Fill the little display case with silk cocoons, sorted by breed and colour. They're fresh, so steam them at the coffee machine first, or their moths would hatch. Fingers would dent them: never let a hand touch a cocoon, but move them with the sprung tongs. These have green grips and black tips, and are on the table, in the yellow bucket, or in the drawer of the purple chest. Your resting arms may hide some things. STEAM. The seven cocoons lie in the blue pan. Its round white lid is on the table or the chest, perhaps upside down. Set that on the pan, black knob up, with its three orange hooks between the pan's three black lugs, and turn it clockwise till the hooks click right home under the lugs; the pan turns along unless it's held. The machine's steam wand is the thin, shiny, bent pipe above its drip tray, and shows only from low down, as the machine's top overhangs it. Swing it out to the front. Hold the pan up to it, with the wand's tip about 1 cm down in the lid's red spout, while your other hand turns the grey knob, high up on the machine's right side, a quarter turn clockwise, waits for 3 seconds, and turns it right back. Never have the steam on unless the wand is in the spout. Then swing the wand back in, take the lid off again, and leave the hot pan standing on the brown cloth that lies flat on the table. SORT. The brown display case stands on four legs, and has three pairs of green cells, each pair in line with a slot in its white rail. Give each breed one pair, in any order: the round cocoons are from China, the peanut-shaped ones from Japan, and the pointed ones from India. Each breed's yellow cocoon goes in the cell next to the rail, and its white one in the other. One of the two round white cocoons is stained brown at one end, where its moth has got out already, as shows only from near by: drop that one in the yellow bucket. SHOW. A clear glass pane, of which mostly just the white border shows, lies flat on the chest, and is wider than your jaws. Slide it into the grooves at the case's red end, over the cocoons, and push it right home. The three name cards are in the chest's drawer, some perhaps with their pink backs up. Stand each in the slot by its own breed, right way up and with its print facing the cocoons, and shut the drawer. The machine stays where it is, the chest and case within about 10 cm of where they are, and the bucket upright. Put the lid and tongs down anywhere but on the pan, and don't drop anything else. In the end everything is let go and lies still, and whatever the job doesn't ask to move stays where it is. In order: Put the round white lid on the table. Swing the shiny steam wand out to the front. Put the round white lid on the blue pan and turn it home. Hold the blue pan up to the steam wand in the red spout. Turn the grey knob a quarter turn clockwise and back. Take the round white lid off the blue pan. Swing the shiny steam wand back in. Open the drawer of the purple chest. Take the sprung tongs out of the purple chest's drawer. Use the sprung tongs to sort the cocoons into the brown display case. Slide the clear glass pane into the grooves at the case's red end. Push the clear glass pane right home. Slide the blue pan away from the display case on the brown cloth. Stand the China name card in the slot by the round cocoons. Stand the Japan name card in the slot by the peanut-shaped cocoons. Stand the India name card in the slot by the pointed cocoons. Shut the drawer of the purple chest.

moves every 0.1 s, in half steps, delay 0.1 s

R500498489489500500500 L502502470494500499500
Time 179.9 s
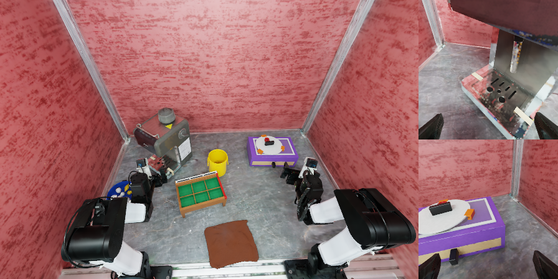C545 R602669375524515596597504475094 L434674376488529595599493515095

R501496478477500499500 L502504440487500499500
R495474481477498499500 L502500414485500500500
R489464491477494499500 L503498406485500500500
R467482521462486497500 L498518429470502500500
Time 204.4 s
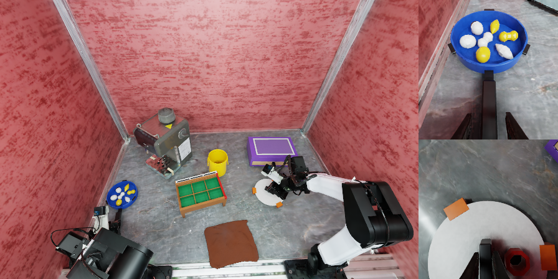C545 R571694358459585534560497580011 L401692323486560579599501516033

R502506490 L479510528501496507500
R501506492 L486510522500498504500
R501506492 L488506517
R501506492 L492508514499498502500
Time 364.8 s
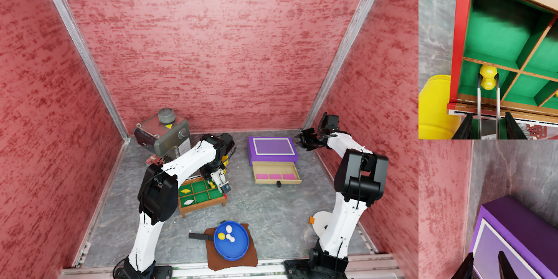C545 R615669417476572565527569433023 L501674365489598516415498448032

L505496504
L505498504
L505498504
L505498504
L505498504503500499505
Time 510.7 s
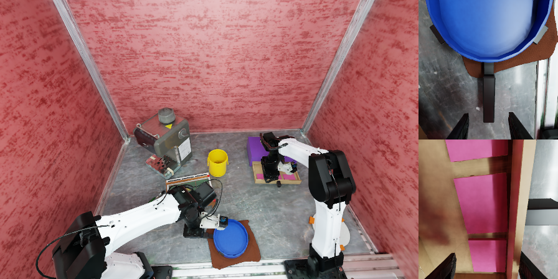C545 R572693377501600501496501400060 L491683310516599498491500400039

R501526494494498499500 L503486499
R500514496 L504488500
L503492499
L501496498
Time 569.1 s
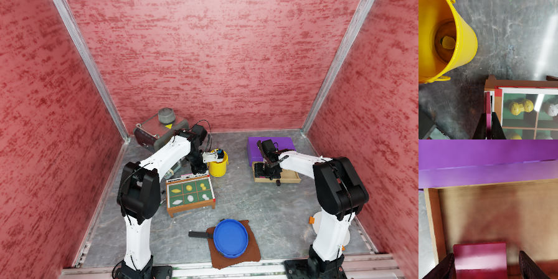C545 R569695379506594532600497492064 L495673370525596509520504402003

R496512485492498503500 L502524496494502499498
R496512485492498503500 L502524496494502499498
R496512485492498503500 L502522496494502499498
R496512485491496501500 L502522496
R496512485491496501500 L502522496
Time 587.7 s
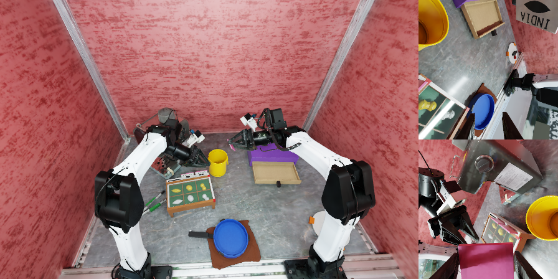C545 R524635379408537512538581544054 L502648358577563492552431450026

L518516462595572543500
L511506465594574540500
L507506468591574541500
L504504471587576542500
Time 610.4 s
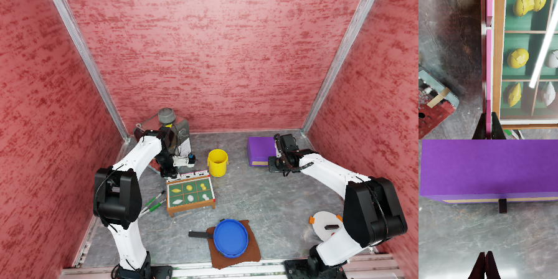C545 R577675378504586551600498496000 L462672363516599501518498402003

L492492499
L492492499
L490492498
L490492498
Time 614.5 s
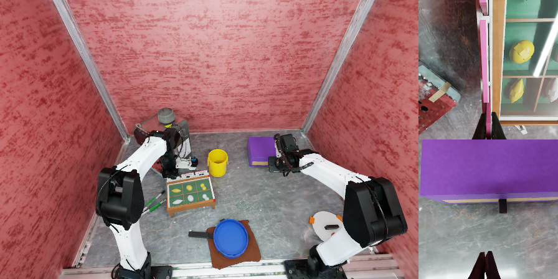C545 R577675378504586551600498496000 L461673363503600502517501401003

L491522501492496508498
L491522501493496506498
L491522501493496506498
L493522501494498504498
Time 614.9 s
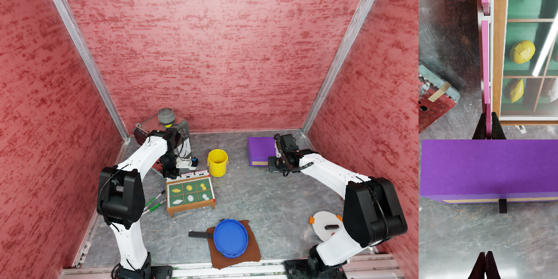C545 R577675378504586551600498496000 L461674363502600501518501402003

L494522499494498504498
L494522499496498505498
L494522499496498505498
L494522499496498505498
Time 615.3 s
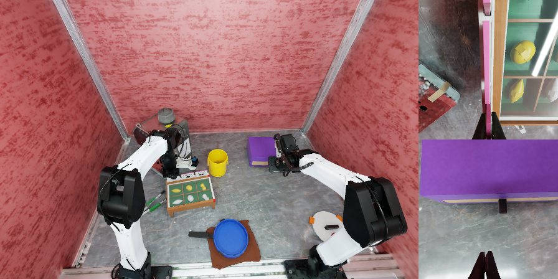C545 R577675378504586551600498496000 L461674363502600501518501402003

L494520499
L494520499
L494520499
L494520499
L493512495495500502498
L494506493492500503498
L494498493491498505498
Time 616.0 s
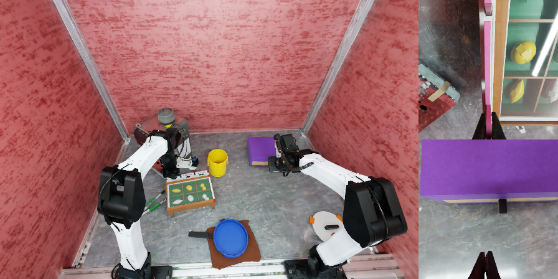C545 R577675378504586551600498496000 L461674363501600501518501402003

L494492493492498508498
L491490492494498515498
L486486492494498524498
L489486495494500524498
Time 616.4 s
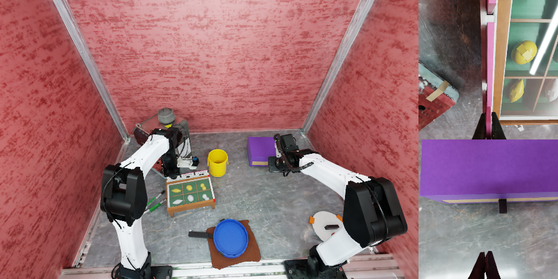C545 R577675378504586551600498496000 L461674363497600498519498402003

L494484498497500523498
L498484499500500515498
L500482500501500507498
L499482502
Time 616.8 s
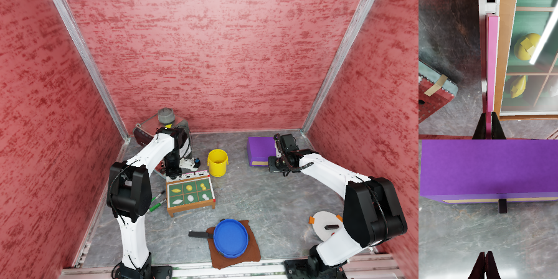C545 R577675378504586551600498496000 L460674363487599495519498402003

L499482502
L502482501
L504482502
L502484501
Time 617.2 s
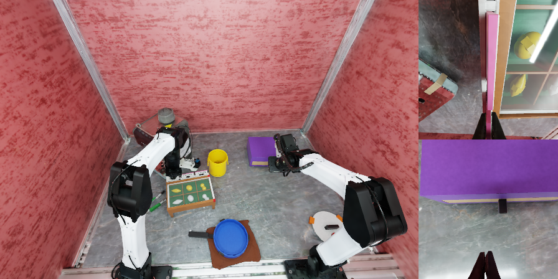C545 R577675378504586551600498496000 L460673363486599495519497402003

L501488503
L503492503
L504492502
L503494503
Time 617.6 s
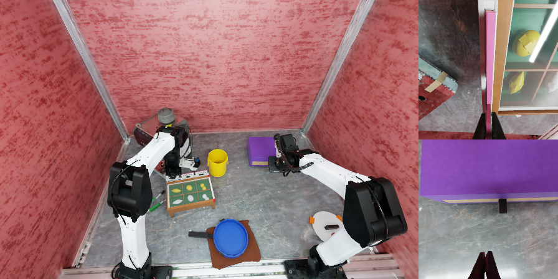C545 R577675378504586551600498496000 L460673363486599494519497402003

L503496503
L503496503
L503496503
L503496503
L503496503
L503496503
L503496503
L503496503
L500498504
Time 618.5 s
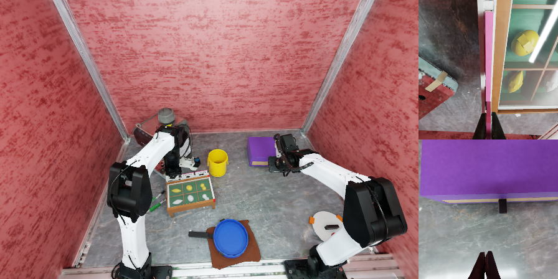C545 R577675378504586551600498496000 L460672363487599495519497402003

hold
L500502504
hold
hold
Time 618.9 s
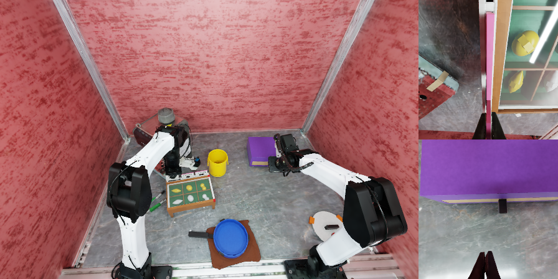C545 R577675378504586551600498496000 L460672363487599496519498402003

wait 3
L503502499
L503502497
L503502497
L503502497
L503506499
L504510502
L503514499
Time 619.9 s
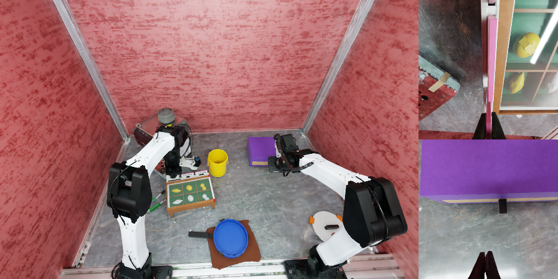C545 R577675378504586551600498496000 L460672364487599496519499402003

L502518496
L501516494
L501512494
L501512494
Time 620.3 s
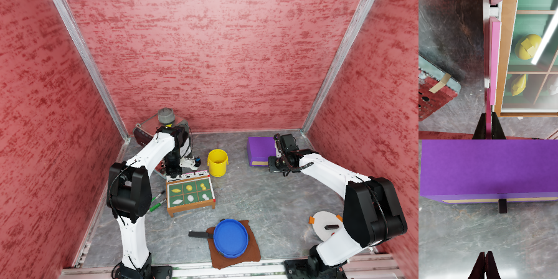C545 R577675378504586551600498496000 L461672364487599497519500402003

L501512494
L501512494
L501512494
L500512496
L500512496
L500512496
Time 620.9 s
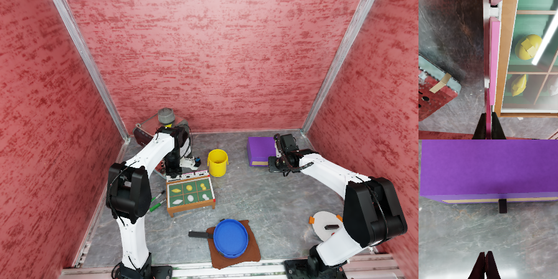C545 R577675378504586551600498496000 L461673364488599498520500402003

L500512496
L500510496
L500510496
L500510496
L501510494
L501508492
L501508492
L502508490
L502508490
L501508487
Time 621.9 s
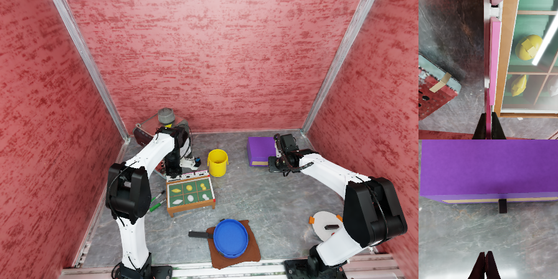C545 R577675378504586551600498496000 L461673364487599498520501402003

L500510489
L502510490495502502498
L502510490493502501498
L500510489493502501498
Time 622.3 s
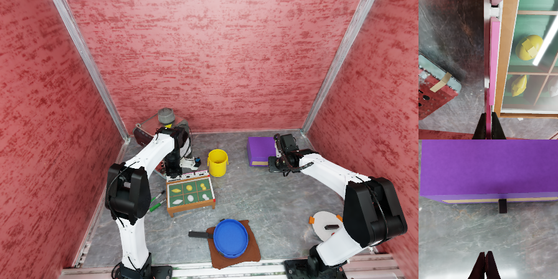C545 R577675378504586551600498496000 L461673364487599499520502402003

L500510489493500501498
L502512490493500501498
L500512489493500501498
L500510489493502501498
L500510489494502499498
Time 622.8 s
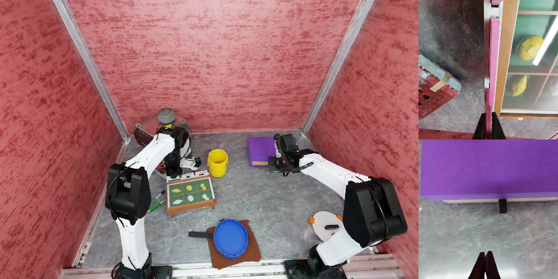C545 R577675378504586551600498496000 L461672364487599499520502402003

L502510490494502499498
L502510490494502499498
L500510489493502501498
L502510490493502501498
L500510489493502501498
L500510489491502501498
L500506489491502501498
L499500487491502501498
L500494489491500501498
L501490494494500499498
L501492494494500499498
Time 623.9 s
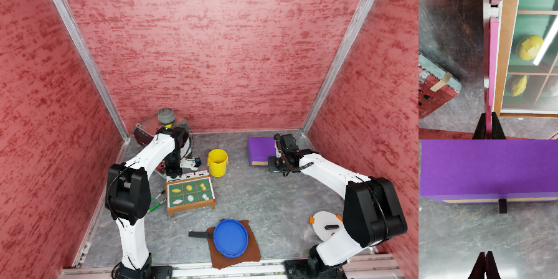C545 R577675378504586551600498496000 L461673363486599498520501402003

L501492498
L501494498
L499496497
L501496498
L501496498
L499496497
L499496497
L499496497
L499496497
L501496498
L501496498
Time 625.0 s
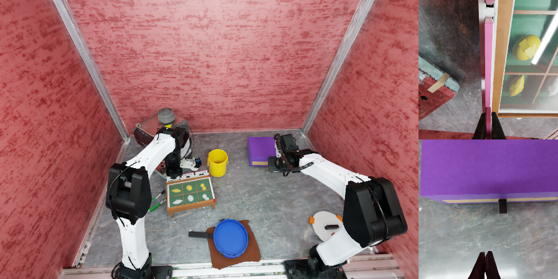C545 R577675378504586551600498496000 L461673363486599497520500402003

L499496497
L499496497
L501496498
L501496498
hold
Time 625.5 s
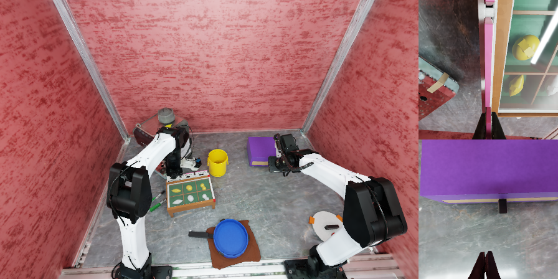C545 R577675378504586551600498496000 L461672363487599497520499402003

hold
L499498506
L498498514506502502498
L498498514506502502498
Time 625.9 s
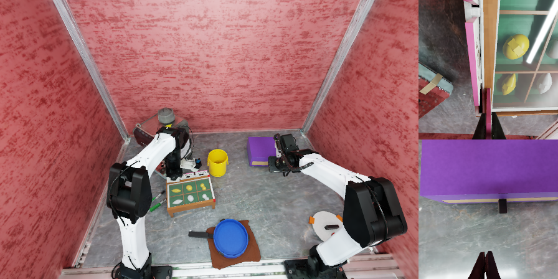C545 R577675378504586551600498496000 L461672361487599493520496402003

L498498514506502502498
L497500512506500502498
L497500512
L498500510
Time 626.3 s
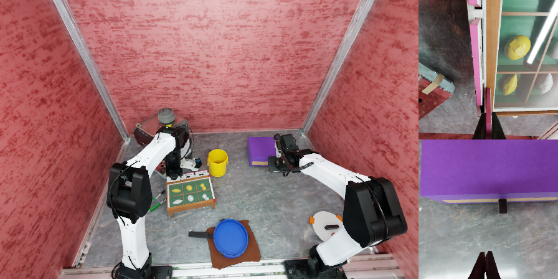C545 R577675378504586551600498496000 L461672362488599494519497402003

L499500508
L498500504
hold
hold
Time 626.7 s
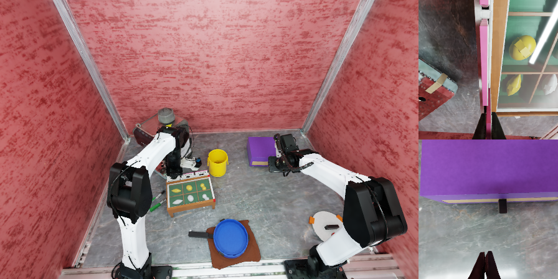C545 R577675378504586551600498496000 L461672363487599496519498402003

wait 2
L500496500
L499492502
L499494502
L501496498
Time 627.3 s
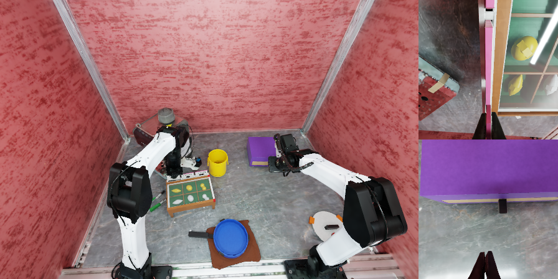C545 R577675378504586551600498496000 L462671364487599497519500402003

L499500493
L499500493
L499500493
L499500493
L498500495
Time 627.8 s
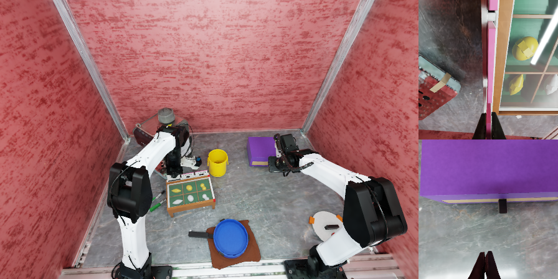C545 R577675378504586551600498496000 L461671363487599496519499402003

hold
hold
hold
hold
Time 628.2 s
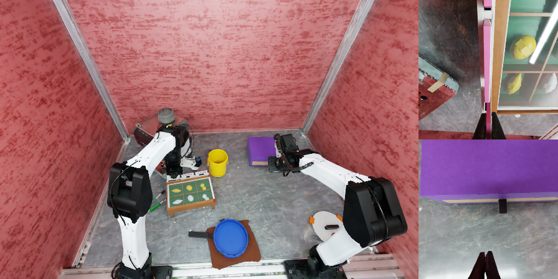C545 R577675378504586551600498496000 L461671363487599496519498402003

hold
L501500503
L501502503
L500504504
L498506504
L501504503
L501504503
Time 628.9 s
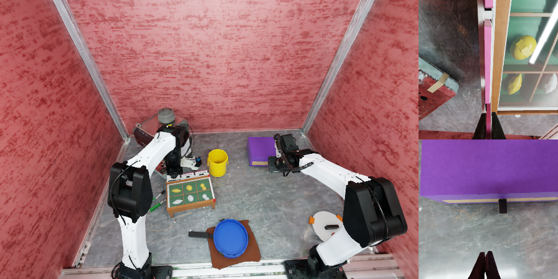C545 R577675378504586551600498496000 L461672363487599495519498402003

hold
hold
hold
hold
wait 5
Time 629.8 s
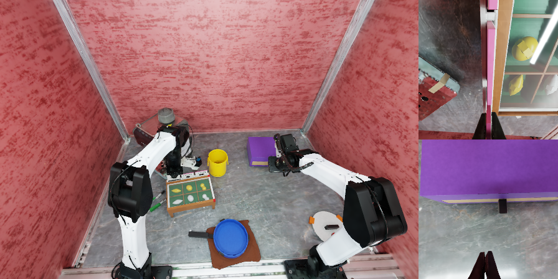C545 R577675378504586551600498496000 L461672363487599496519499402003

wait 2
L499504497
L500506496
L500508496
L499508497
L500506500
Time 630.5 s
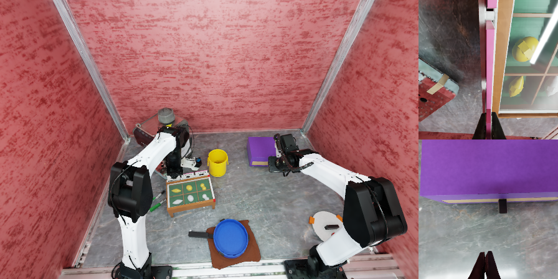C545 R577675378504586551600498496000 L461673363487599496519498402003

L500506500
hold
hold
hold
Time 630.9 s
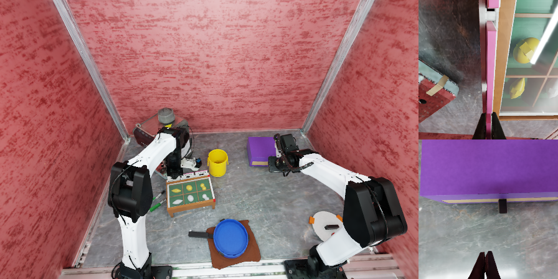C545 R577675378504586551600498496000 L461674363487599496519499402003

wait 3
L504500500
L510500502
L513506506503502493498
L513508510506502487498
L511506509506502487498
L510504507505502483498
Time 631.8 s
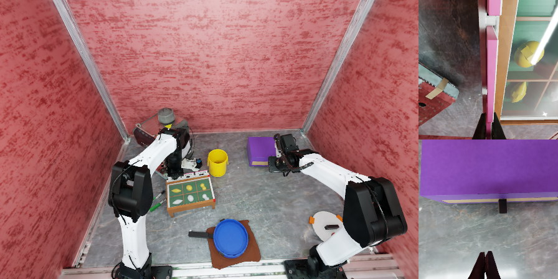C545 R577675378504586551600498496000 L462675364487599496518499402003

L510506507505502478498
L507508503505500478498
L503510499504498480498
L501510498503498484498
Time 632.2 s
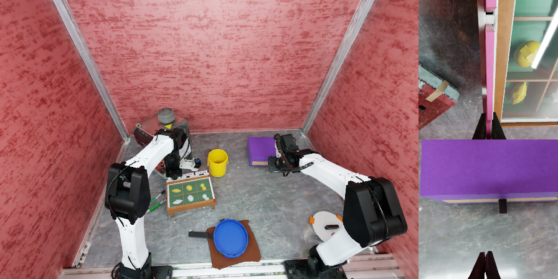C545 R577675378504586551600498496000 L461675363494600498518500402003

L503508499501498487498
L503508499499498491498
L503508499499498493498
L503506499499500493498
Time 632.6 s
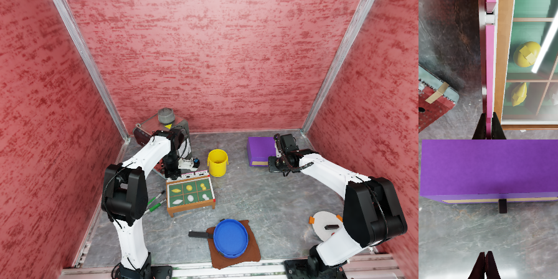C545 R577675378504586551600498496000 L461676363497600499518500402003

L503508499
L503506499
L503506499
L503506499
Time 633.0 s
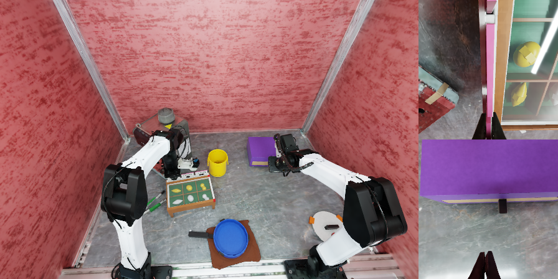C545 R577675378504586551600498496000 L461676363498600499518499402003

L503506499
L503506499
L503506499
L503506499
L503506499
L503506499
L503506499
L502504496499498497516
L500502496499498497516
